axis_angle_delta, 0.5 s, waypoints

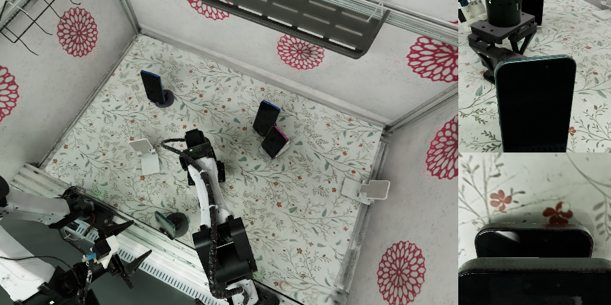R 278 -33 49, -1 0 -100, 50 -86 -1, 72. L 27 44 168, 84 -45 -31, -45 -89 6, 93. Camera 161 -170 853, 27 13 -95, 43 -90 0

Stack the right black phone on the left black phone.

right position: -0.2 -0.2 -2.4; rotation: -0.80 0.36 -0.48 0.6; gripper: 5.6
left position: 0.0 0.0 0.0; gripper: 9.3
